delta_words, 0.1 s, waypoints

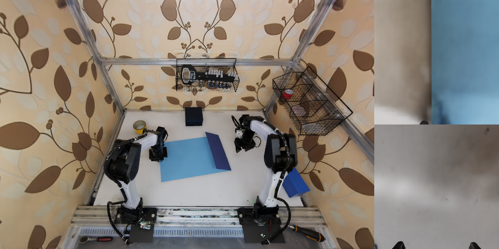R 334 829 491, -1 100 -9, 99 2 15, 50. L -166 863 442, 0 100 -2, 99 0 17, 8. Camera 881, 0 76 64, 100 0 0

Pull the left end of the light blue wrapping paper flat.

R left 3 down 11 near 5 tipaway 4 cw 4 close 1 L left 25 up 3 away 21 tipaway 1 cw 6 close 8
